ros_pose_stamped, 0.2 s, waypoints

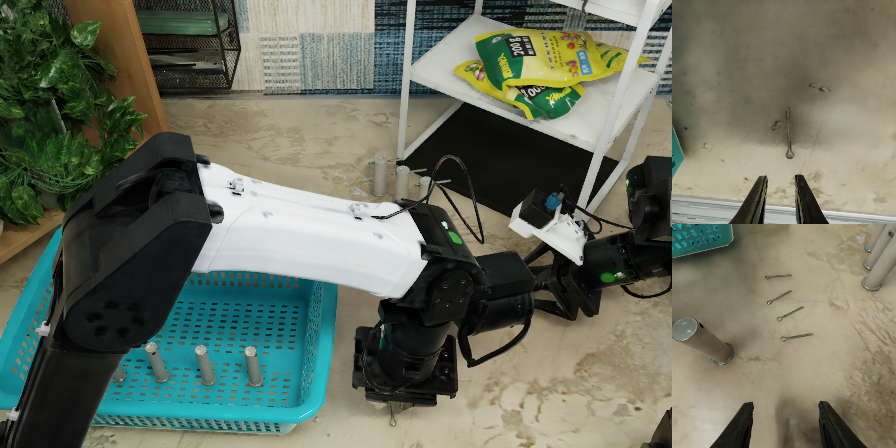R 295 -214 47, 24 73 -64, 94 -35 -5, 50. L 131 -44 48, 6 10 -99, -5 -99 -11, 23. Camera -244 0 713, 69 2 -72, 2 -100 -2
right_pose: {position: {x: 0.2947, y: -0.2139, z: 0.0468}, orientation: {x: -0.750, y: -0.507, z: -0.336, w: 0.258}}
right_gripper: {position: 0.0497}
left_pose: {position: {x: 0.1310, y: -0.0442, z: 0.0480}, orientation: {x: -0.998, y: 0.024, z: -0.027, w: 0.052}}
left_gripper: {position: 0.0229}

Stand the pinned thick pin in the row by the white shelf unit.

right_pose: {position: {x: 0.2524, y: -0.1774, z: 0.0420}, orientation: {x: -0.629, y: -0.547, z: -0.409, w: 0.370}}
right_gripper: {position: 0.0505}
left_pose: {position: {x: 0.1226, y: -0.0491, z: 0.0461}, orientation: {x: -1.000, y: 0.003, z: 0.002, w: 0.002}}
left_gripper: {position: 0.0216}
